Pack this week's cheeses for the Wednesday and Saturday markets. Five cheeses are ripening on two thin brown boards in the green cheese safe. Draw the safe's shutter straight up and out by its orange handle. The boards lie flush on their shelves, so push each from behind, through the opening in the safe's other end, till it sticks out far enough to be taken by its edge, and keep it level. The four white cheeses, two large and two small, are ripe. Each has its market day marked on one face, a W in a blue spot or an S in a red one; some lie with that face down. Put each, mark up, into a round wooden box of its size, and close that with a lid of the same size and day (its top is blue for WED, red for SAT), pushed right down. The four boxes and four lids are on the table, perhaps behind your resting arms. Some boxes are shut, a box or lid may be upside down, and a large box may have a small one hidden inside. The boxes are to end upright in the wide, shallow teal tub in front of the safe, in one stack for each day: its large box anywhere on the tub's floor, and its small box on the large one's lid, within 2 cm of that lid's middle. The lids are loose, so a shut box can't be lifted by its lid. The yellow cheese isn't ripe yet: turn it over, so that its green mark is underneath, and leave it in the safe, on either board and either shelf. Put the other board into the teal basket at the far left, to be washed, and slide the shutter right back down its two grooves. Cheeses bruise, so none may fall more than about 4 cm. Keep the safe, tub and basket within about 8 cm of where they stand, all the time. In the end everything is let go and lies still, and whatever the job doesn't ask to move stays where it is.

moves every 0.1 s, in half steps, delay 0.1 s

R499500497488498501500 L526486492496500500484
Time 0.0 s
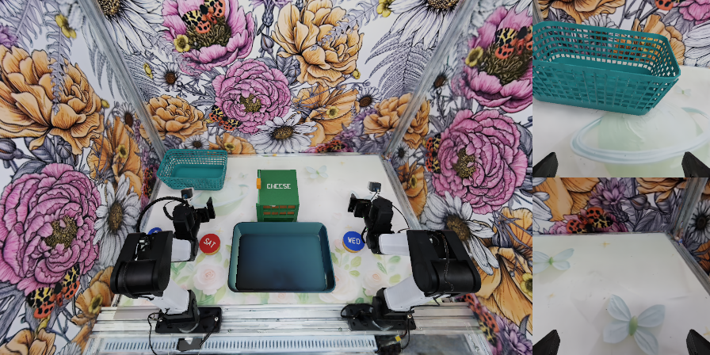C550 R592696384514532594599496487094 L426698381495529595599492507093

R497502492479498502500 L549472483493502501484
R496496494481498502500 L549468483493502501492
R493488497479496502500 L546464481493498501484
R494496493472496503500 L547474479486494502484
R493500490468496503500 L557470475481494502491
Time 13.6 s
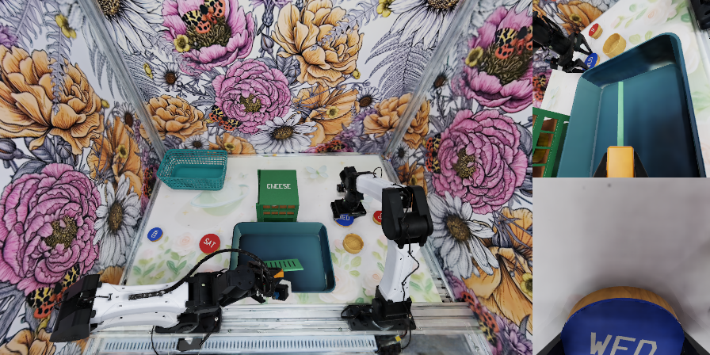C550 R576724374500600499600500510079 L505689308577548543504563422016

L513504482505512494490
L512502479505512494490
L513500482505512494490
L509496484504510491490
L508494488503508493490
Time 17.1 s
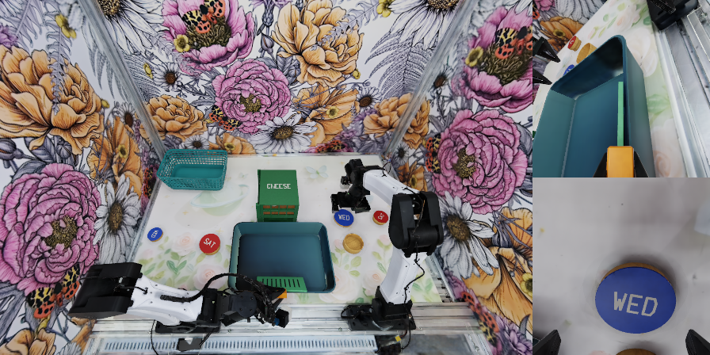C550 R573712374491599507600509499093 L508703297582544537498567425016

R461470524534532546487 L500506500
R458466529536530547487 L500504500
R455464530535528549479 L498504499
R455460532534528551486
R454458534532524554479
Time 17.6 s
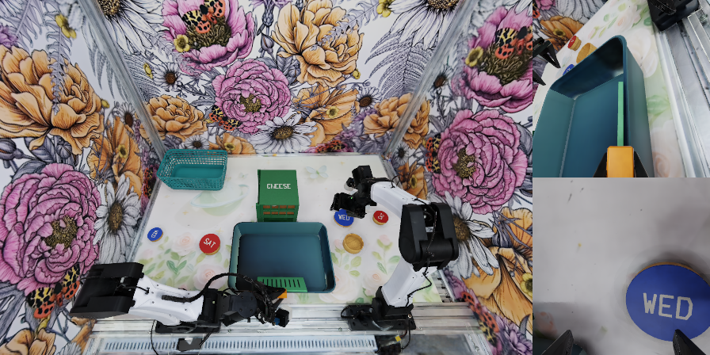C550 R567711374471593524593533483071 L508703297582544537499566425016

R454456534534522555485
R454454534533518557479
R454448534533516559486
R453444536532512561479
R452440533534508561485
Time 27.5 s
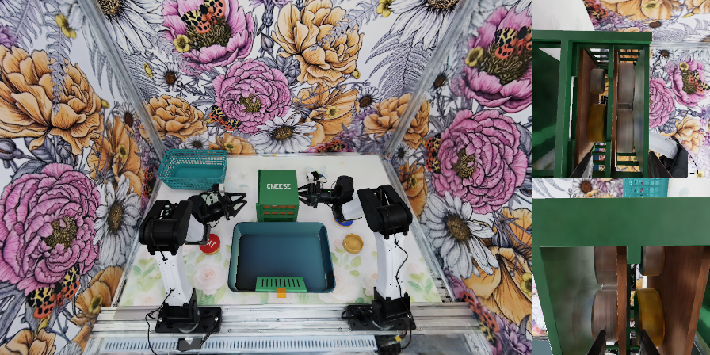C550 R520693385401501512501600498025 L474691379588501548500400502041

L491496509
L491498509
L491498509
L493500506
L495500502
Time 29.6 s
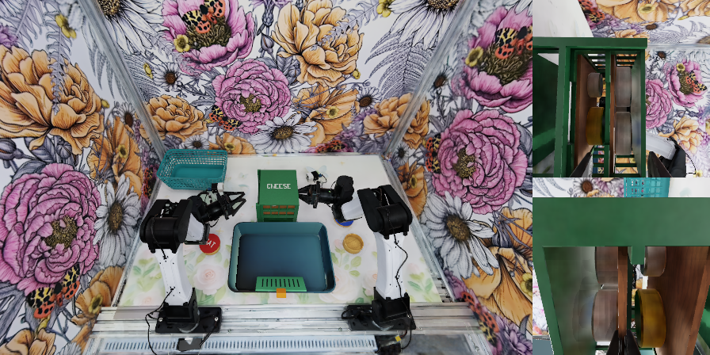C550 R520693385401501513501600499005 L473691380587499548499400500041

R467502500
R475502502
R477502503
R476502504
R473504505
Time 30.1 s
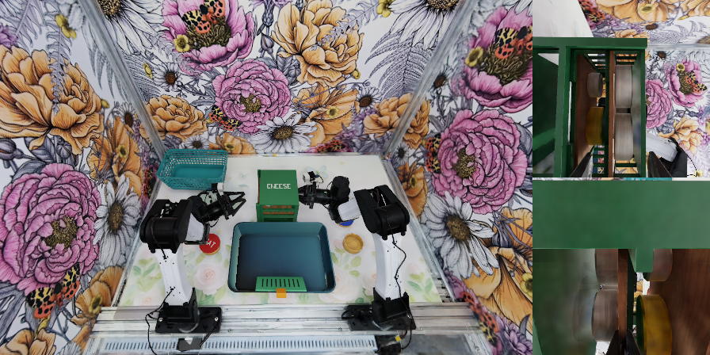C550 R516693385401501513501600499005 L473691380587499548499400500041

R472504505
R478504505
R485504504
R489504506
R489504504
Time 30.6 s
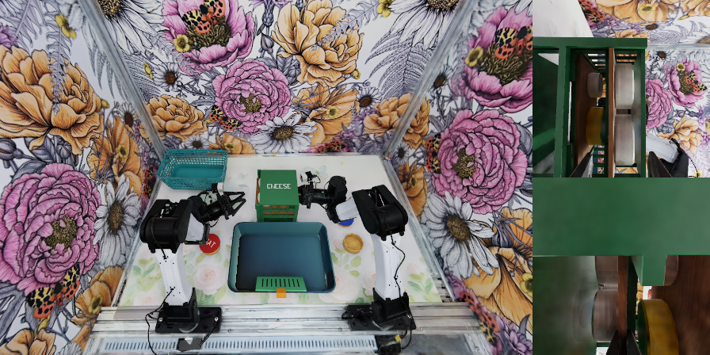C550 R514693385401501513501600499005 L473691380587499548499400500041

R489504504
R489504504
R491506505
R494506504
R498506504
R501506503
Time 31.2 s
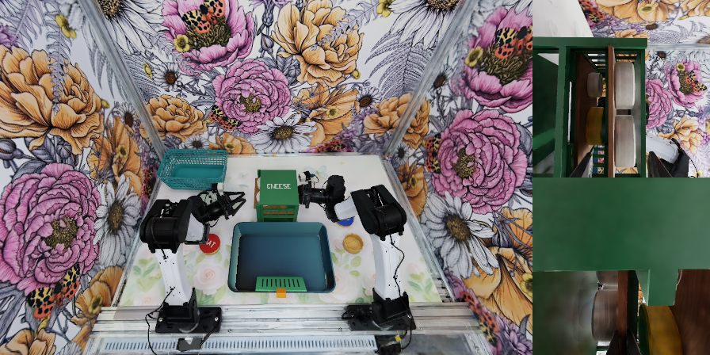C550 R512693385401501512501600498005 L473691380587499548499400500041

R502504501
R502504501
R502504501
R502504501
hold
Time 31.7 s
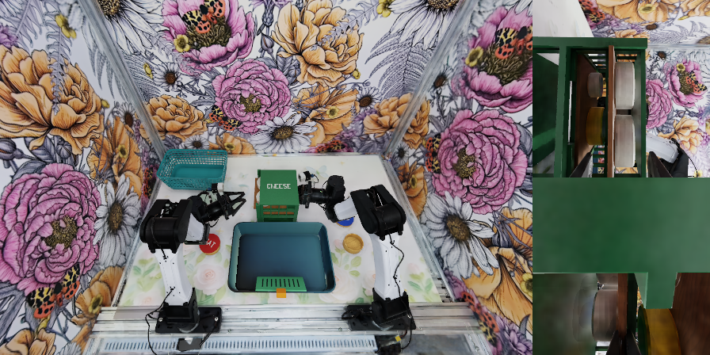C550 R512693385401501512501600499005 L473691380587499548499400500041

hold
hold
hold
R502502501500502500516 L500500520496492509514
R502502501500502500516 L497502540494482517514
R502502501500500500513 L491500540494474528520
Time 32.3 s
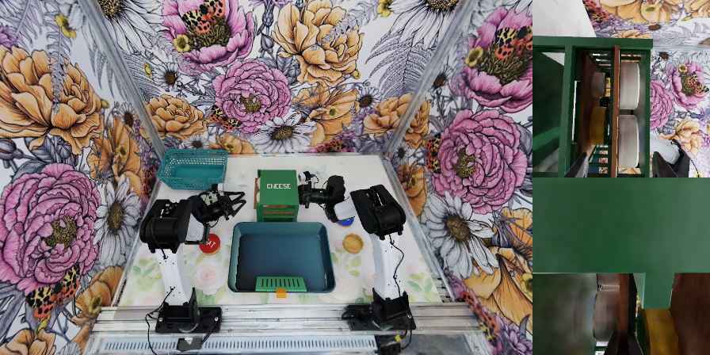C550 R512693385401501512501600499013 L472693380587502549500400504051

L481488533497470536513
R520500500 L472494503495472544520
R538498499 L465508480490474550513
R563498498500506500500 L462524463486480551520
R584498494500510500500 L463536457481486551514
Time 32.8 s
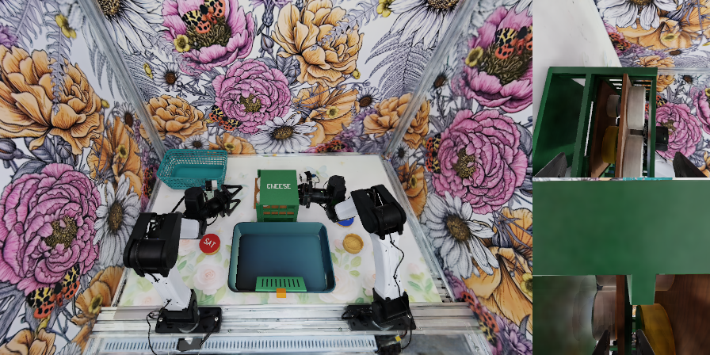C550 R514694386401501514501600498020 L467691382575521563520403509083

R576494488502508501500 L469538462483490543507
R571476479512512497500 L469536457482494545500
R568462471522516495500 L465528456482496549500
R564458461529520485500 L461520451482498553500
R559464463536526474500 L459512455482502553500
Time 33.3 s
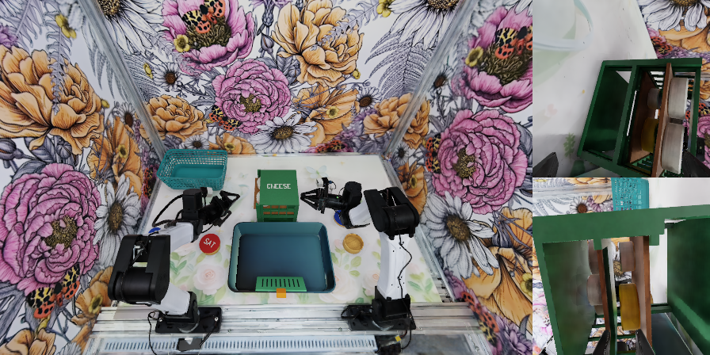C550 R529698385403504524502600492020 L463697375564545562542412520093

R550474463534528465500 L459510455481506555500
R547488464532526459500 L460512453480510554500
R548500467526524452515 L460512449479514556500
R551510466521522448515 L460510447478516554500
R550516461517518444523 L460508447478520554500
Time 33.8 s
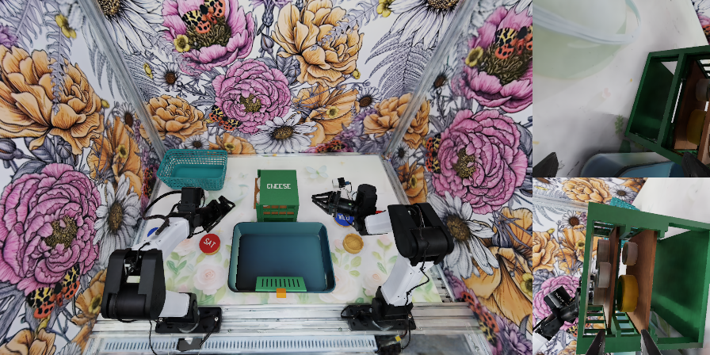C550 R540692378411517543523597509030 L454700367546572551569434530093

R550522457513514442515 L463504446477524551500
R551530455509508441522 L464502449476526548500
R551534451503504440515 L464504449474528548500
R549536450501498439523 L465508447472530547500
R548528452501494439516 L464512444469532545500
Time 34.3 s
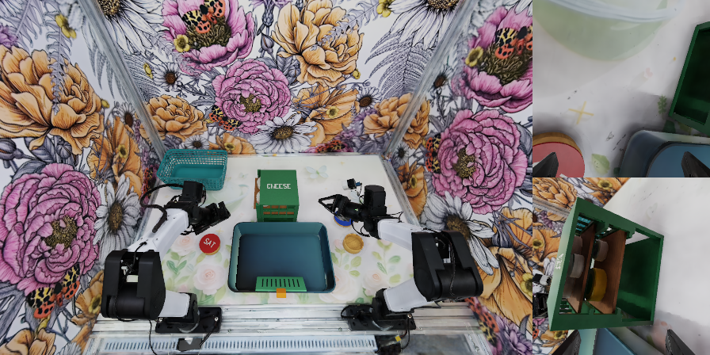C550 R548692372424538552552585514063 L449701360531587537586458527093

R547520455501488439523 L464510444468534542500
R546514457500486441515 L462508448468534541500
R544514456500480443508 L464506449469536539500
R545514454497478444500 L465504447467538538500
R543514454496474446500 L469500453470534532500
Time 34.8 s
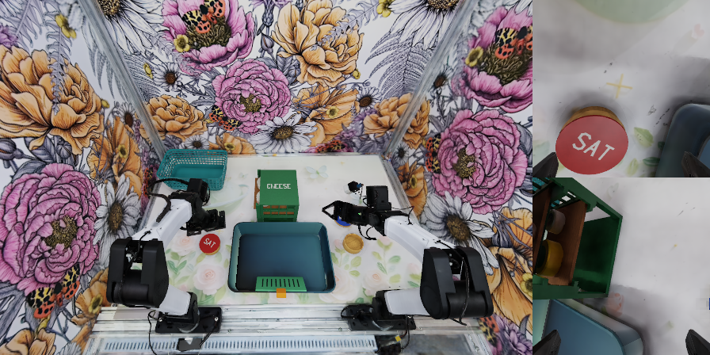C550 R556697365441565548579559517093 L442705351514598513598485513093

R541512453495472447500 L471496458474532528500
R540508455495470449500 L479492469482522520500
R538508456493466448500 L486490478489514515500
R537508457491464452500 L492488488493508510500
R536512455488462453500 L495488491495506506500
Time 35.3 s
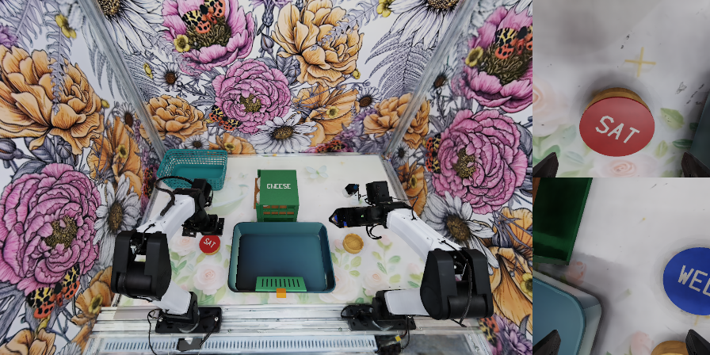C550 R564700360458583537590533528093 L439706346503600501600497501093

R533518451485460456500 L496488494496504505500
R531518450482458457500 L496488494498504505500
R531514455481458459500 L498490495
R531512457481456460500 L498494495
R531512455480456462500 L499496497
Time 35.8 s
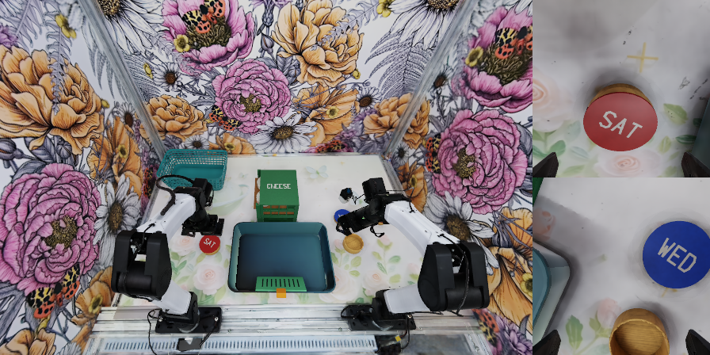C550 R570703355475594523588512546093 L439705346501600499600499498093

R529510456478456466500
R522506462483466475500
R518502466483468479500
R515500467484472482500
R514500469483472484500
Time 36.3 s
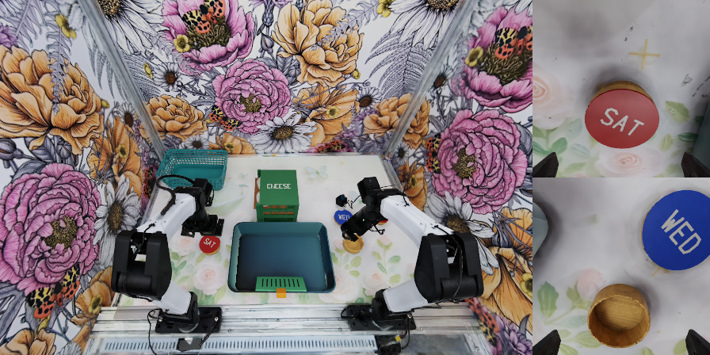C550 R575706351490599511578501563093 L438705345500600498600500498093

R511500470484474486500
R511498470484476486500
R511498470484474486500
R511498472485478489500
R507496475487484494500
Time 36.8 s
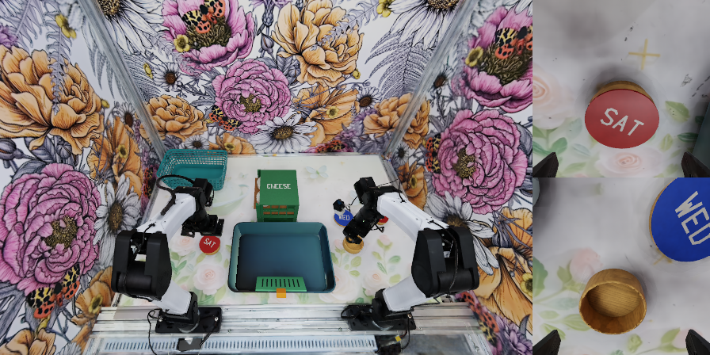C550 R577707349498600504570498571093 L438705345500600498600500498093

R503494479490490498500
R499492482494492499500
R497492483493494501500
R498492481493494501500
R496492485495496502500
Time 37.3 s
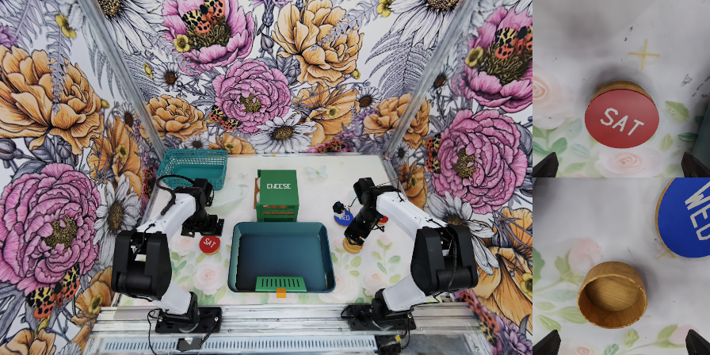C550 R578707348501600501566499575093 L438705345500600498600500498093

R496494489
R496496494
R496496498
R496496500
R497496503
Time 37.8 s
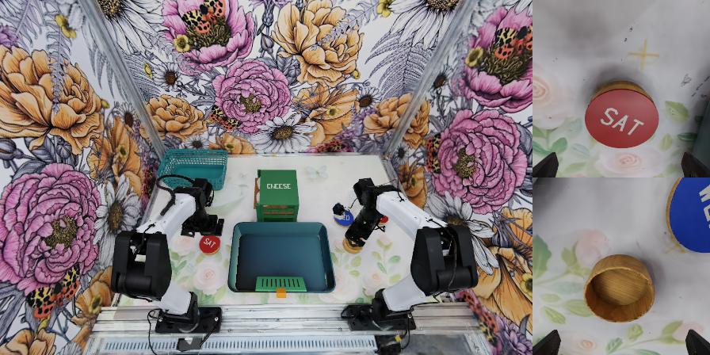C550 R578707346501600498565501576093 L438705345500600499600500498093

R497496503
R497496503
hold
hold
hold
hold
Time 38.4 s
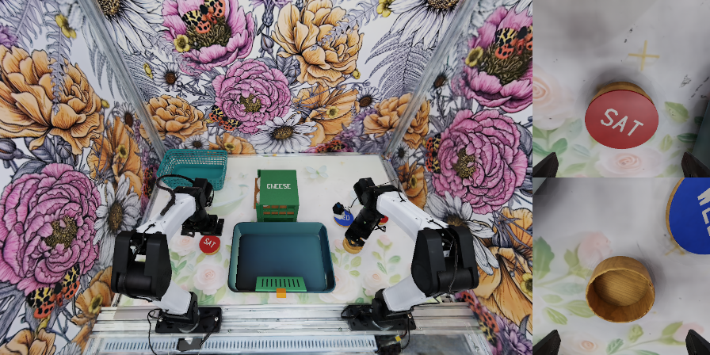C550 R578707346500600499565501576093 L438705345500600499600500498093

R501522498 L500522496
R502542495 L501540492
R503546493 L501544487
R502550490 L502546486
R501546498 L501542492
R502548496 L501542492
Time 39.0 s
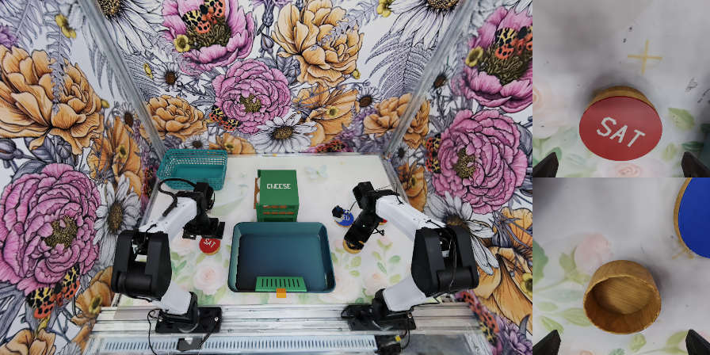C550 R578711345500600500565500576093 L439710345500600500600500498093

R502544496 L500540489
R502542495 L500538489
R502540495 L499538488494498499500
R501540492 L499540487491498500500
R502542490495500498500 L498542486491498500500
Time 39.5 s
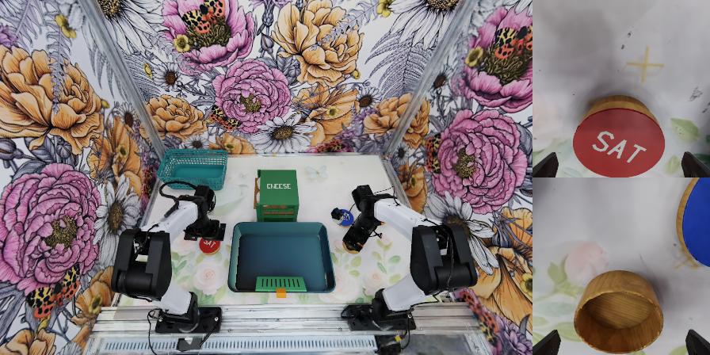C550 R578715346500600502565499576093 L439713346500600503600500497093

R502542490495500498500 L499542484491498500500
R502536490495500498500 L499534484491498500500
R504528491495502498500 L499528484491498500500
R504524491495502498500 L498524486491498500500
R504522486492502499500 L497524483490498502500
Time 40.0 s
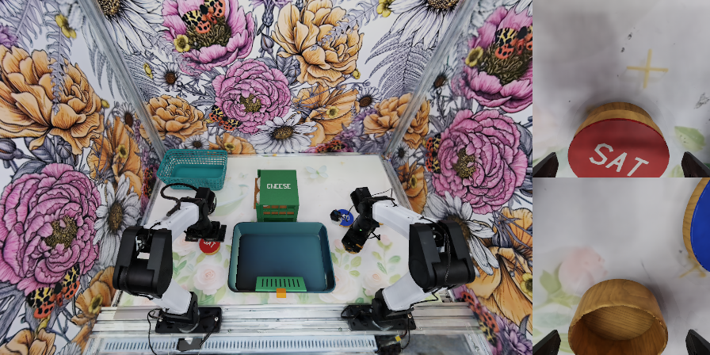C550 R578718346500600502564499577093 L439716346500600503600500497093

R504522486492502499500 L498524481488498501500
R504522486492502499500 L498524481488498501500
R504520486494502499500 L498520481491498500500
R504512491 L499510488
R503504497 L500504496
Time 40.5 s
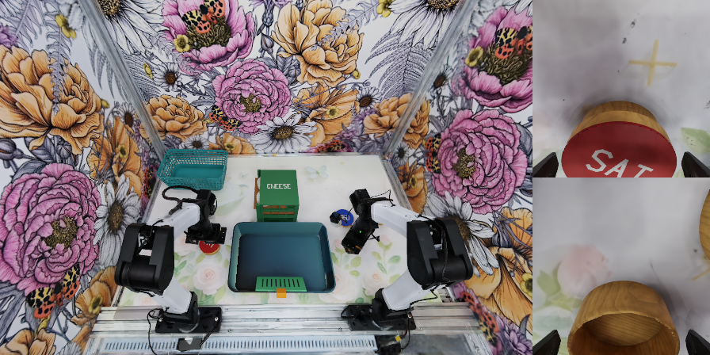C550 R578720345500600499564501577093 L439719344500600499600500498093

hold
hold
hold
hold
R500500500500500500471 L498500499500500500478
R500500500500500500471 L498500499500500500478
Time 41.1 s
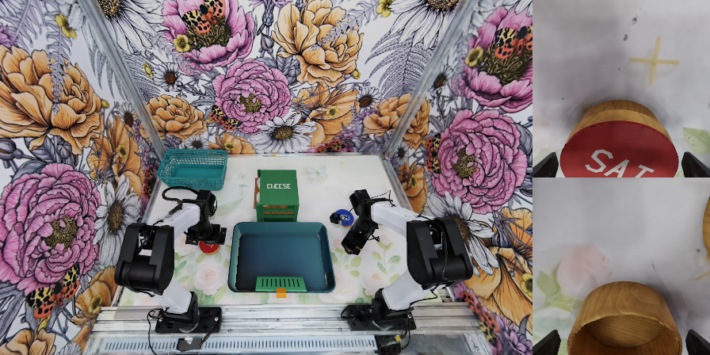C550 R578721345500600499564501577093 L439719344500600499600500498093

R500500500500500500484 L500500500500502500488
R500500500500500500492 L500500500500502500493
R500500500500500500492 L500500500500502500493
R500500500500500500492 L500500500500502500493
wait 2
R500486500 L500486500
R500472500 L500474500
R500444500 L500450500
R499416502 L499428502
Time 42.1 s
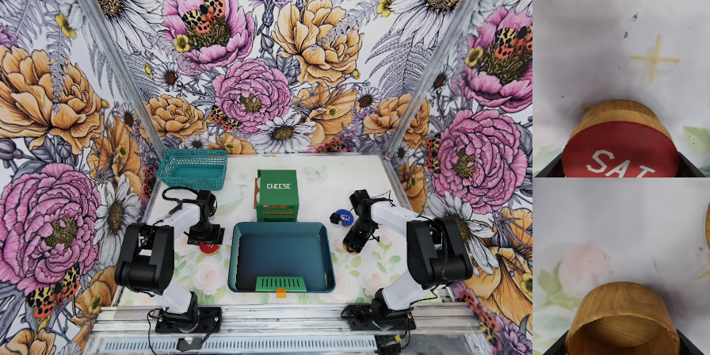C550 R578720344500600498564502577072 L439718343500600498600500498079

R484382501 L488410521
R470364493 L476402533
R456378480 L461432546
R449398468 L454466549
R448416461493502497490 L452500548491504500490
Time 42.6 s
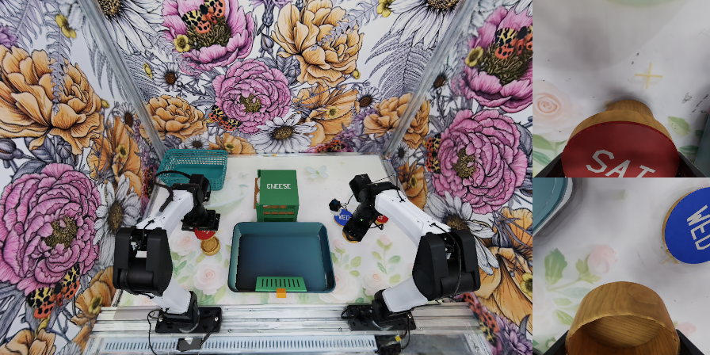C550 R573700347499600502563499577072 L435704352500600503600500499079

R468440468493504497490 L467504529491506500490
R458454472496504498490 L467506538496506500490
R444466473 L466510546500506500490
R424468474 L457522560
R441472484 L468518547
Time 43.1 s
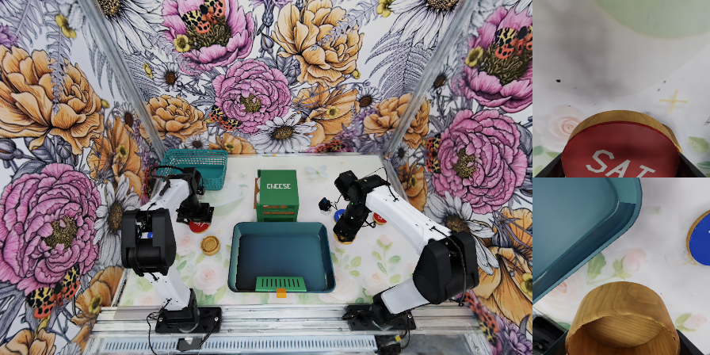C550 R561693341500600498562501578072 L428708360500600497600500498079

R444480488503508499490 L472518547504506500490
R438488487501508498490 L474520548506506501490
R421488486501506498490 L468528556506504501490
R438488492503506499490 L473522545
R442492493504508500490 L483522532506502501490
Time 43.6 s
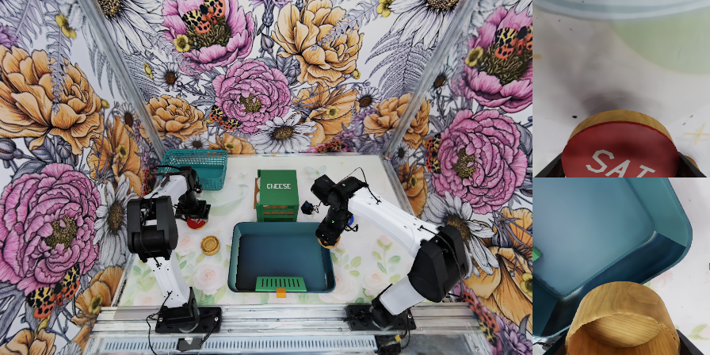C550 R547691338501600498561501579072 L422715367500600496600500497079

R436496491504508500490 L492522523506502501490
R421500490504506500490 L494530519506502501490
R436498495505504502490 L495528511
R446518502505506502490 L496528505
R450534504507506503490 L496524505
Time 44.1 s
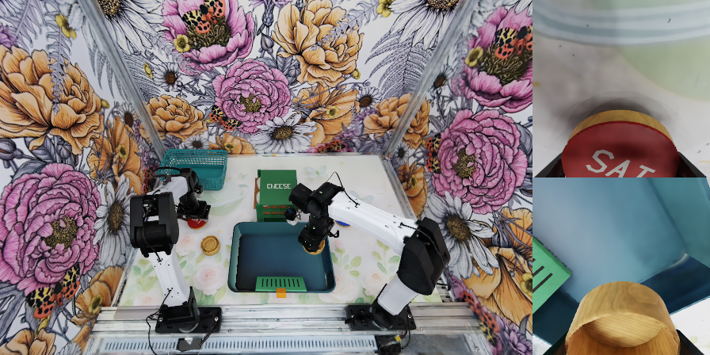C550 R535693334503600496561501579072 L421720370500600498600500496079

R442554502505506502490 L496526505
R454544499505502502490 L497520503
R463552503505504502490 L497512503
R468554507506504505490 L496504505
R467562505505502502490 L497502503
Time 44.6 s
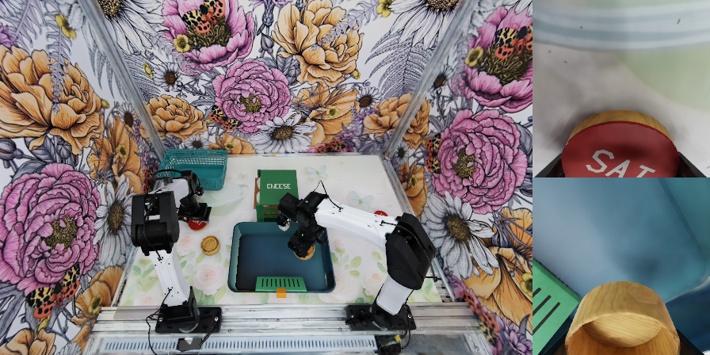C550 R527703333503600497563501577072 L421723370500600499600500496079

R470548504 L495504502
R477540507506500505490 L496504500
R482532510506500505490 L496502500
R490532508505500504490
R490528508
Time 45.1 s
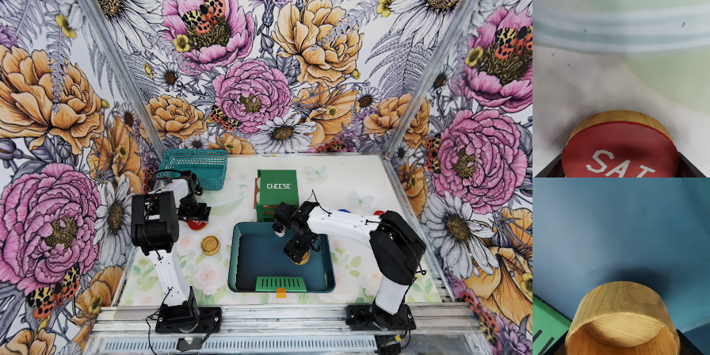C550 R524713332503600497564500577072 L421724370500600499600500495079

R490522507
R490518507
R491518505
R494520504
R495520502
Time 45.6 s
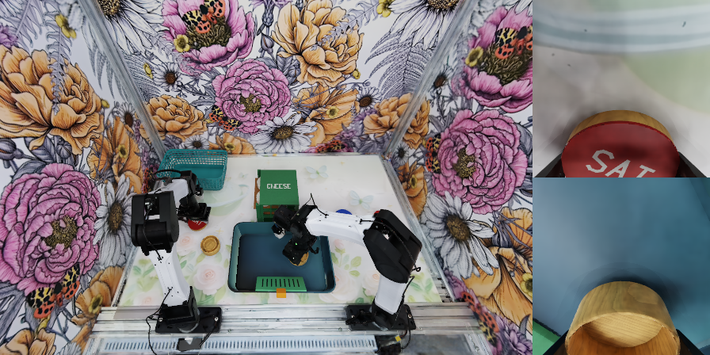C550 R524718333502600498564500577072 L421724370500600499600500495079

R494516504
R494510504
R494506504
R495506502
R495506502
R495506502
R497506503
R497506503
R497506503
R495506502
R497506501
R497504503
R497504501
R497504501
R497504501502500501518 L503500499500500500515
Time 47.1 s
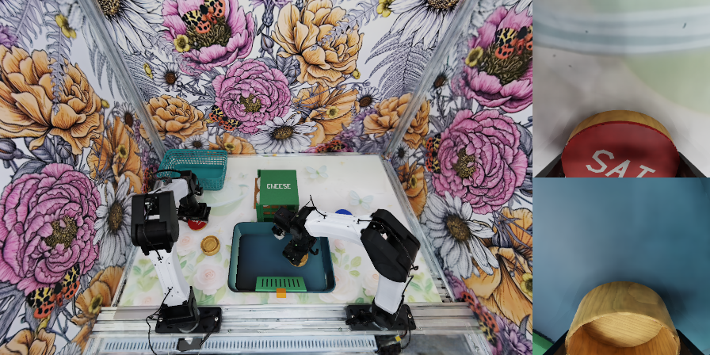C550 R524719332502600498564500577072 L421724370500600499600500495079

R497504503502500501518 L503500499500500500515
R497502501502500501513 L500500500500500500511
R502490501
R504488500
R505488498
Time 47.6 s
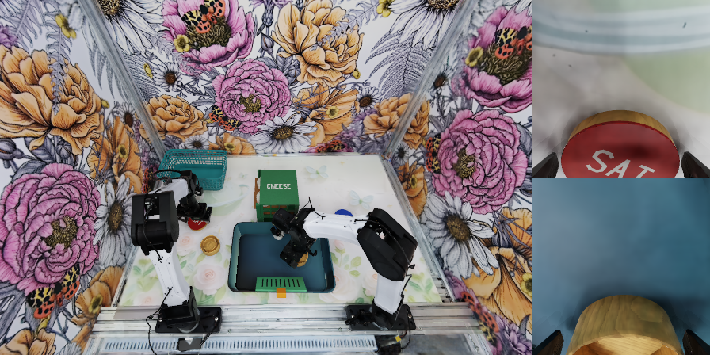C550 R522722333501600499564500577089 L421724370500600499600500495092

R505488498
R505488498
R503476499 L501486498
R502464501 L500474500
R499440502 L502448501
R496420505 L504424502
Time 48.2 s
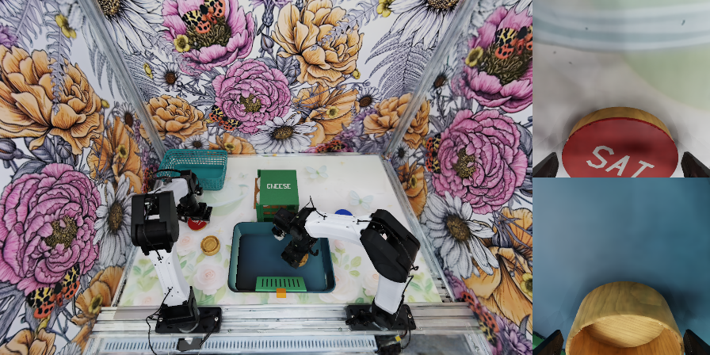C550 R524719332502600498564500577089 L421722370500600498600500495092

R511410496 L510426502508494497500
R532412484 L516434499514488493500
R547422473 L521446497518486490500
R562434480 L525460498521482488500
R572444487 L527472499522478486500
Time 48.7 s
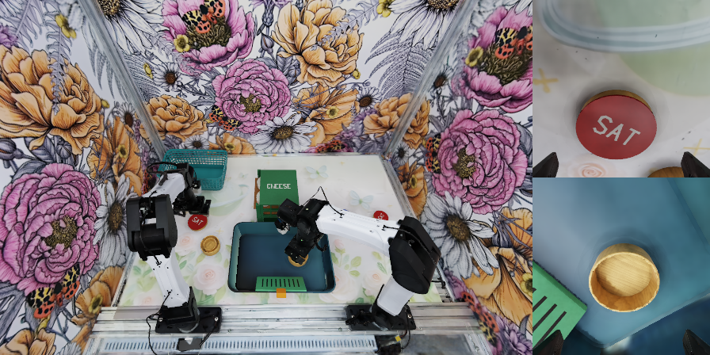C550 R526703330499600500564500577089 L422713371503600503600497499092

R581452495 L528476506526476486500
R586474508496494494500 L528476515530476483500
R587496522496492494500 L530474520532476482500
R586510533496490494500 L530472525534476483500
R559512525497488497500 L524476524528482486500
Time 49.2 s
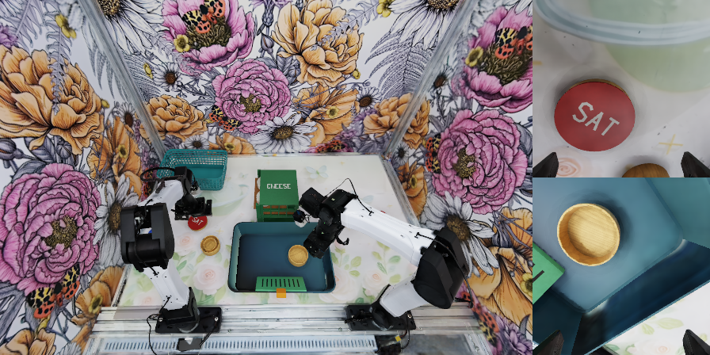C550 R542695332499600500567500574089 L426711369511599513599488511092

R555508529499488497493 L524474524529482485488
R559508535500488500493 L526474525528482482488
R571512543500488500500 L530472520531480481493
R554510536500490500500 L523472522527486484500
R549512538502486501500 L525470522528486482487
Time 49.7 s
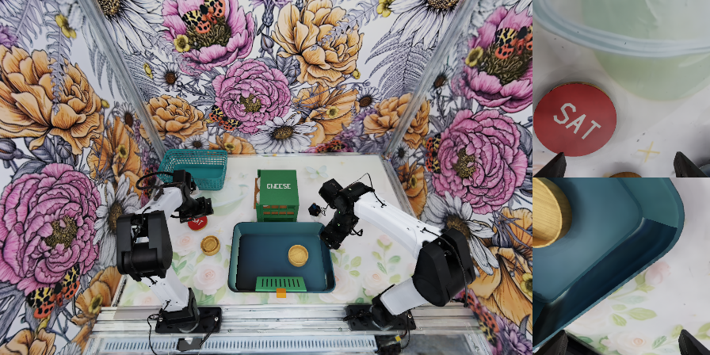C550 R556697339501600498568501574083 L430710370517595525595478521081

R553514542502486501500 L528470526529486480487
R567518550502488501500 L531472523530484476493
R552518541500490500500 L525472522528486482500
R547518541500488500500 L526468525528488482487
R551518547500488500500 L530466527530488478487
